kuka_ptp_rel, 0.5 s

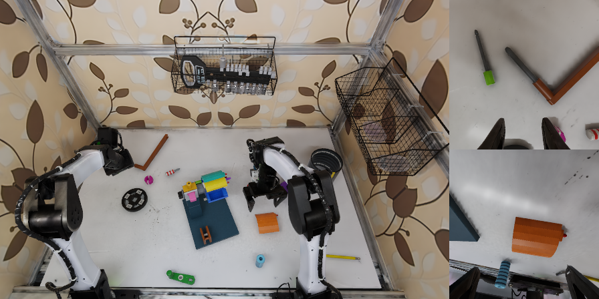R joints 17 117 92 -82 -7 1, 293 -191 84, -32 3 -95, 24 -96 -11, 91. L joints 4 111 80 -32 -3 -24, 463 345 83, 44 9 -89, 45 -88 13, 36. Camera -112 -78 901, 63 3 -78, 2 -100 -2

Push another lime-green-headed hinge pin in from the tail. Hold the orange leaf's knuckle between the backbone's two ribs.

R: PTP_REL {A1 0.03, A2 1.08, A3 -0.61, A4 -0.14, A5 0.14, A6 3.06}
R: GRIP(91.6)
L: PTP_REL {A1 0.56, A2 2.99, A3 1.99, A4 -0.35, A5 -4.45, A6 -3.99}
L: GRIP(36.9)
